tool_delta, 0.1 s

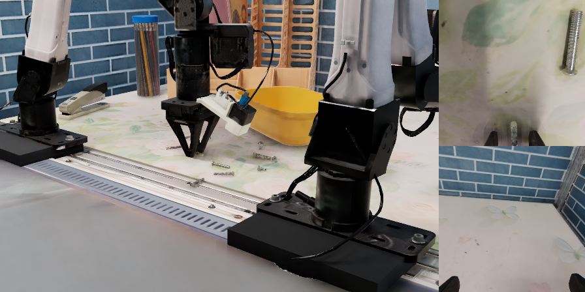R 392 174 849, 70 18 69, 71 -15 -68, 94. L -44 283 905, 1 100 0, -55 0 -83, 24. Camera 296, 0 30 96, 100 0 0

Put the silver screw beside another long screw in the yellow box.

R500500500 L500500500500500500498
